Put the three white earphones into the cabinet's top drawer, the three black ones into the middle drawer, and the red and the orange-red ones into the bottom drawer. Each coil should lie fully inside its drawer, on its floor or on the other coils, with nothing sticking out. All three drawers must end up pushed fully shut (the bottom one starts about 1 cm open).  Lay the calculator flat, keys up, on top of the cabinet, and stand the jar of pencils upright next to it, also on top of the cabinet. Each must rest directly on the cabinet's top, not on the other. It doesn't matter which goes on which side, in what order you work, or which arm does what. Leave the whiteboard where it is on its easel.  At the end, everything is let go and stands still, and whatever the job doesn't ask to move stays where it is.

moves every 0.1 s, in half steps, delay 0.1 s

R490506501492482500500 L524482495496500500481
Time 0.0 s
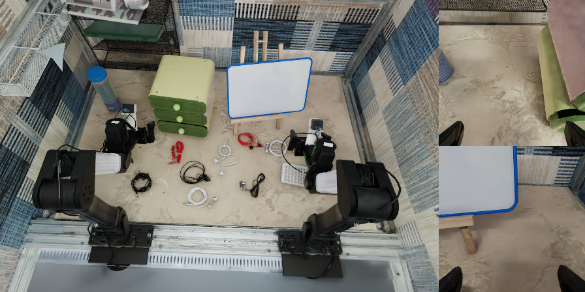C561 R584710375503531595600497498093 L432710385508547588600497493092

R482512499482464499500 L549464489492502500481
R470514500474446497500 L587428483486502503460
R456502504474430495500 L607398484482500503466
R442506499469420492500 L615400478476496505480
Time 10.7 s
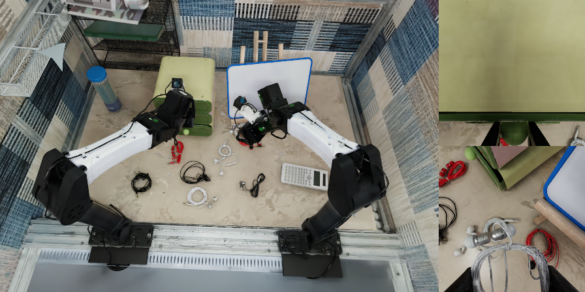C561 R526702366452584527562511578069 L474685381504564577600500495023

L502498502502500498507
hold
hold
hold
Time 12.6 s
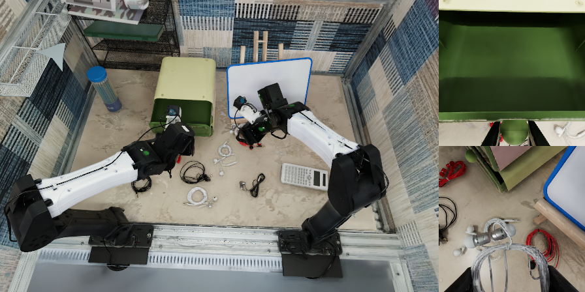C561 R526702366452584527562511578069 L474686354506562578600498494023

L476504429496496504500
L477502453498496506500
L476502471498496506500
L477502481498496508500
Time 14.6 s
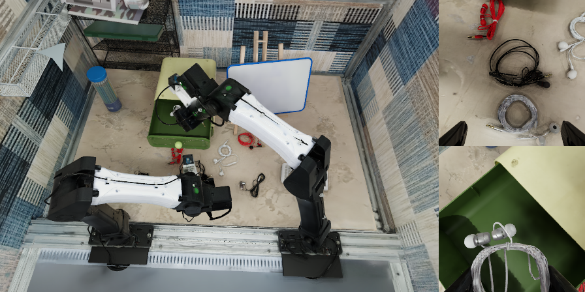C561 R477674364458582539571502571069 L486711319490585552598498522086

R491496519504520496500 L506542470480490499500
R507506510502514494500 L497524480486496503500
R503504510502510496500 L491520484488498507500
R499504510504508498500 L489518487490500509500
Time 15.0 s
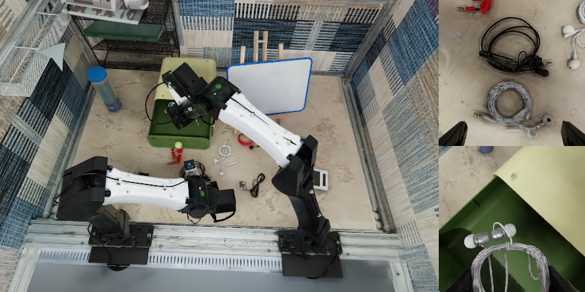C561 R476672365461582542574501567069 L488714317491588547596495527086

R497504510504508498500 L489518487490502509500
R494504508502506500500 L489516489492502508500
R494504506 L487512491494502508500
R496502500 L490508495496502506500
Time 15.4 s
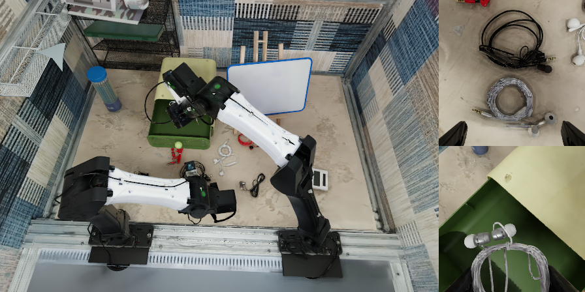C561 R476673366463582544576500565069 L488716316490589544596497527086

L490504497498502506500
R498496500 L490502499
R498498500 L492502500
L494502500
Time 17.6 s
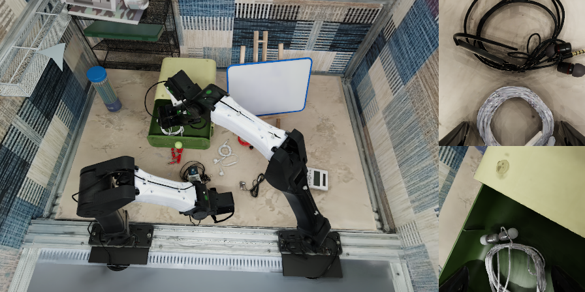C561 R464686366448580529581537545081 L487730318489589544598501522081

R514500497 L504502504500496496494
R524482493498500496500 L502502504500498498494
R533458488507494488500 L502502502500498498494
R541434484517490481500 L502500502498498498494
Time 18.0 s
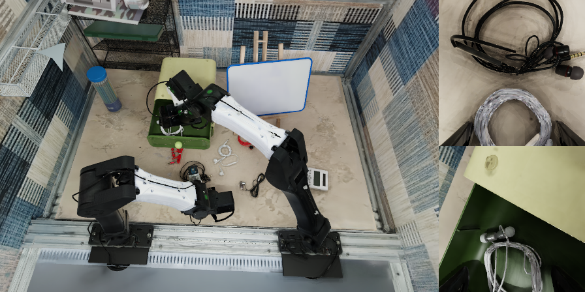C561 R466688366449582527582537543081 L487730319489589545597501523072

R561410479521490479500 L502500500498498498494
R576400470521494477500 L504500500498498498494
R616408460517502475495 L504488498498498498494
R646402458517508475495 L504474498498498498495
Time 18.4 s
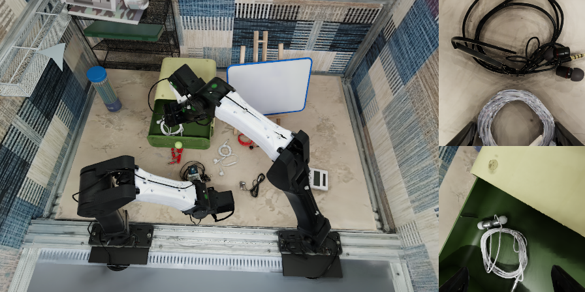C561 R474680365456585530584527547079 L487730319489589545597501523068

R672424465517512477494 L503444490498500496495
R685450476519516475495 L505414486500500496507
R680510490519520475495 L503368490499500488500
R658546499521520475500 L496340494499502482500
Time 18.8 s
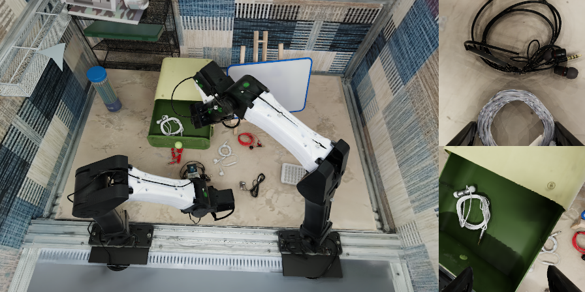C561 R501673359468587537590516541071 L487722318490590543597500524067

R614584504523516481500 L480324501497504482500
R579598514527514486500 L468322508495504484500
R537608520530510494500 L463328520493506490500
R511610525532508500500 L459334528492508492500
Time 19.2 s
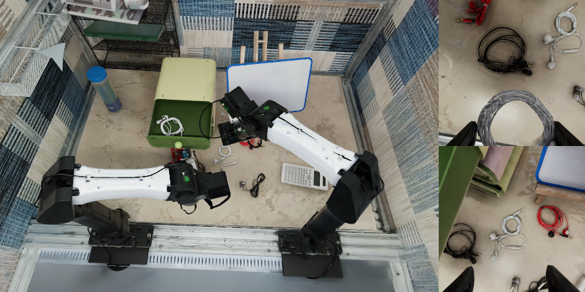C561 R518696355482590540594503534070 L488695320504591542596485524067

R486598531536506504500 L456342546494510494500
R470588532536506508500 L455348557494512494500
R458562532535504510500 L452372583494514494500
R460550530529504510500 L455394599494518494500
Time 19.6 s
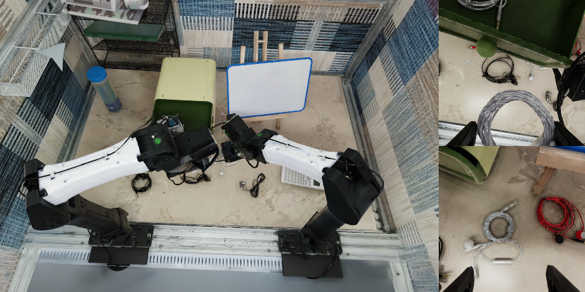C561 R518716355483586548594499534070 L483670332510591540594478526067

R473516527523506509500 L462442618494520498500
R481492523518504507500 L475472628494524496500
R489482517514504503500 L483498627496526492500
R495486510510504499500 L493506629499526486500
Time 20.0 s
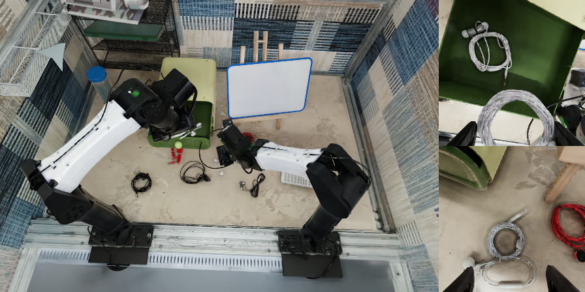C561 R515720358480582554595501532070 L473667354509594533594481528067

R498490504508502498500 L506504604505524484500
R500492502506502498500 L515496585509522483500
R502494502 L521482551513518485500
R502496502 L522470529515514487500
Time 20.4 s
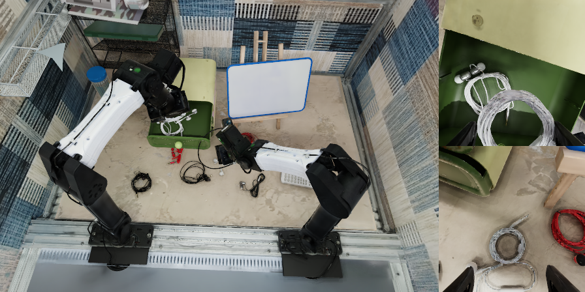C561 R514719359481580556595500532070 L472672367515595528595479523067

R502496500 L517464517516510491500
L515466513514506493500
L513466513514504493500
L511466511514502493500
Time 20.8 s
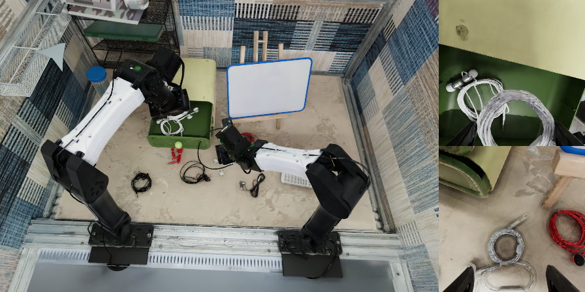C561 R514719359482580557595499531070 L473672368517594529595477520067

L511472509512502493500
L506480506508502496500
L504484502506502498500
L500488500
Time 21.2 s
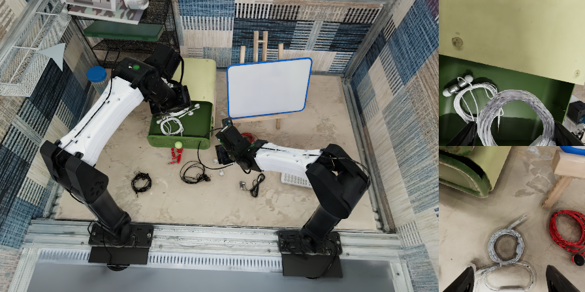C561 R514719359482580557595499531070 L474669370519593532595474518067

L500492498
L498494498
L498496498
hold
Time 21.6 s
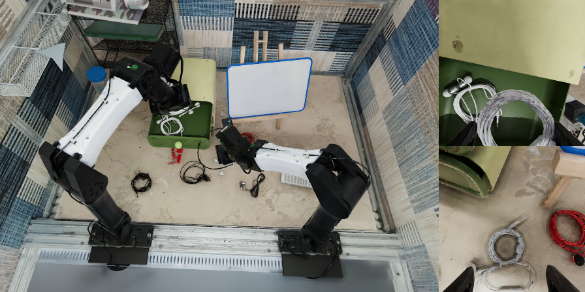C561 R514719359482580557595499531070 L474668370520592533595474517067

hold
hold
hold
hold
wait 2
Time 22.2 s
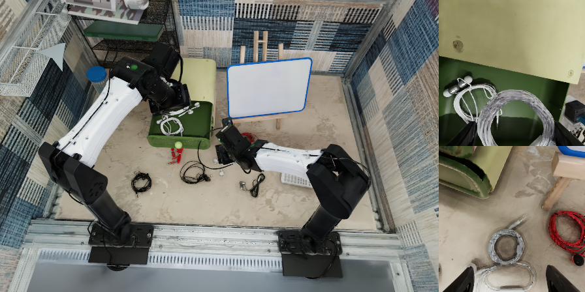C561 R514718359482580557595499531070 L474668370520592534595473517067

hold
R491522513 L500522498500496504500
R481540525 L500542496500494506500
R478560531 L500566496501492510500
R476572533 L502578498499490512500
R478554531 L504572506501488512500
R479538527504500506500 L502562508505488510500
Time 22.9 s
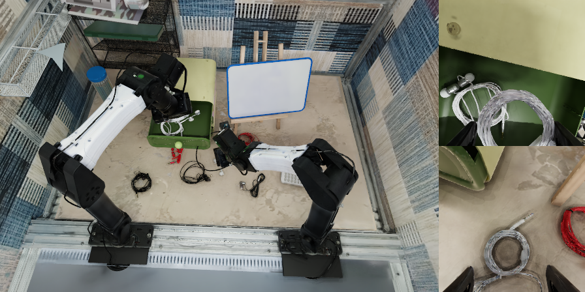C561 R513728360484582555595498531070 L473677368514593533596479519067

R483528523504500506500 L502554508505488510500
R489534519 L500552506504490508500
R495532514 L500534506504492506500
R499528510 L498524506502492504500
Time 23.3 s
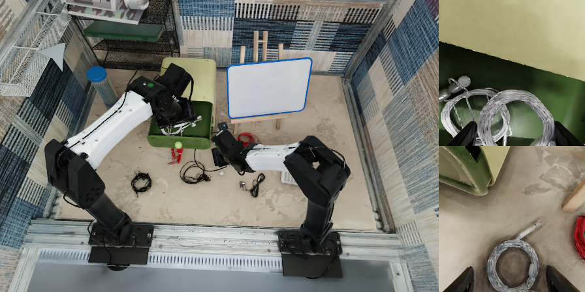C561 R511730362482580557595499531070 L474684368509593535596482522067

R500522508500500500495 L498514504502494502514
R500520508500500500495 L498514500500494502512
R502520508498500498494 L498516498498496504507
R502520508498500498494 L498516496
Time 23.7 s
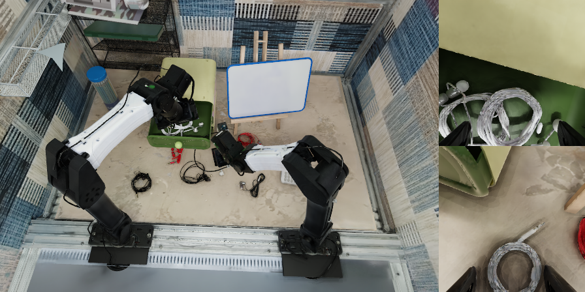C561 R510731363481580558595500531065 L474684369509593537596482523079

R502516506498500498494 L495496488
R500506506500500500494 L495476482
R500504502500500498494 L491448482496502498500
R500502500498500498494 L491420486498504494500
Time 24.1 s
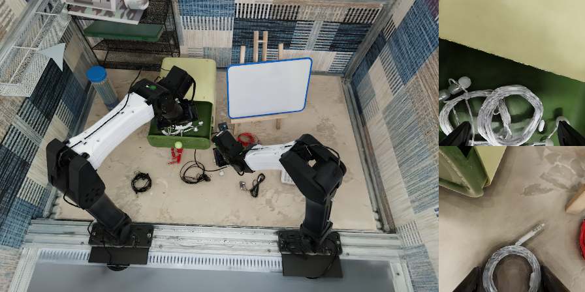C561 R511732364482579558595500531056 L474682368507593536596483524079

R498502498498498498494 L470396472494504494495
R500502498498498498494 L453388446488506499495
R502488498498498498494 L422426400482504507494
R508476498498500498495 L406466359481506513494
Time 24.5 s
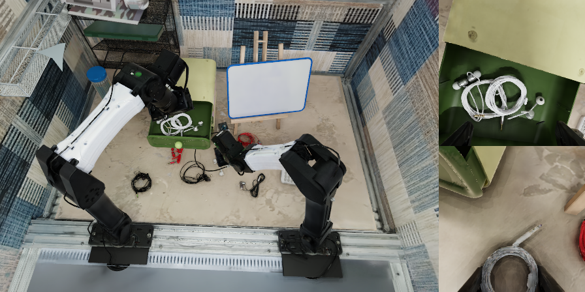C561 R511732364482579558595500531051 L470664365511592538595479523074

R520448493498498498495 L403526331479506519494
R531422486500498498507 L411560333481504523494
R535374484510480497500 L426586352487502527494
R531340482518460497500 L439592371493500526494
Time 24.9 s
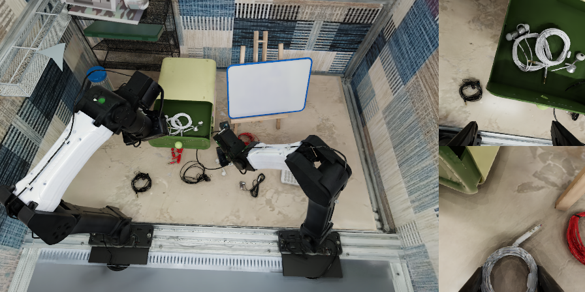C561 R514725363482581556595499532050 L455670338504595531597489521065

R521324481524442495500 L451580407497496524494
R511328479526432491500 L460564434501492520494
R485334485525426489500 L474536469503490514494
R464330492528424492500 L483520489501490510494
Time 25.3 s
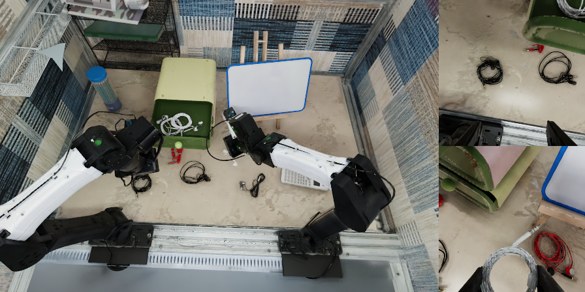C561 R517699363467574559583492556050 L450682323496595531598498519056

R436332499530424496500 L488504501500490508494
R422340500528426498500 L490504501498494506494
R396362506526432501500 L492504498498496506494
R378392509520436501500 L494504498496498506494
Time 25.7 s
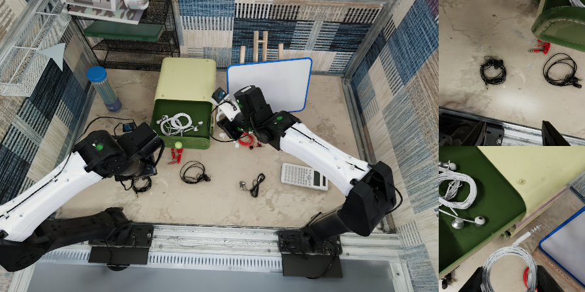C561 R504672368447564556560482578050 L449682324495594533597498522047

R362434506516442499500 L494504498496500506500
R348454496514444501500 L496504498
R347472486514448503500 L496502498
R351480484514454507500
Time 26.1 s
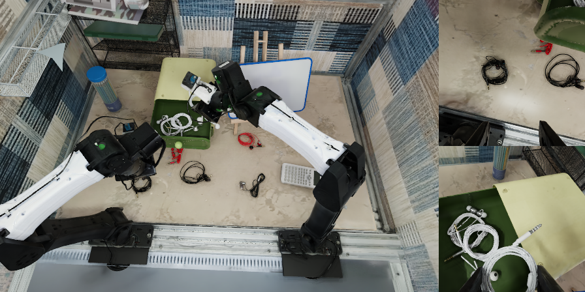C561 R484666373435561546540477589050 L449682324493594532597500523044

R381486480512464507500
R407488481510472507500
R447480483508482508500
R471470488507488510500
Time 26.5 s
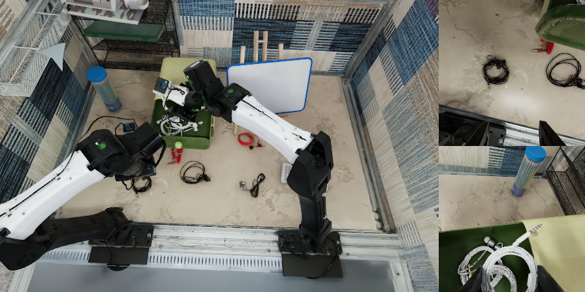C561 R465669372428559535524474594050 L449682324492595532597500523044

R485464489507492510500
R487462491507494510500
R488462493507496510500
R488462493507496510500
